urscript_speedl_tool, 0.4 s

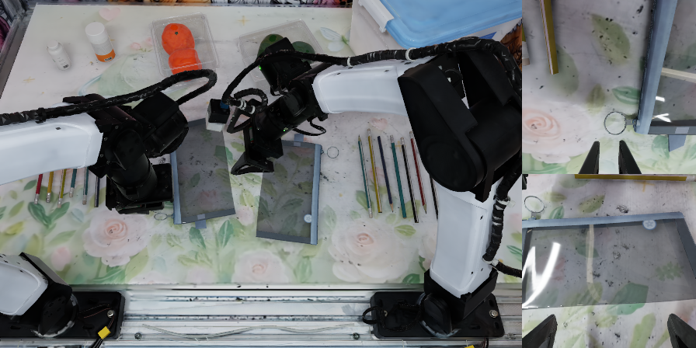R -37 654 415, -67 74 -7, -11 0 99, 90. L -179 655 294, 1 100 1, 99 -1 15, 16. Camera 704, 2 88 48, 100 -2 0

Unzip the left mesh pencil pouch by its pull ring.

speedl(in_tool([-0.002, -0.004, -0.003, 0.01, 0.01, 0.02]), a=5) # right
rq_move(12) # right
speedl(in_tool([0.003, 0.000, -0.002, 0.00, 0.00, -0.01]), a=5) # left
rq_move(211) # left
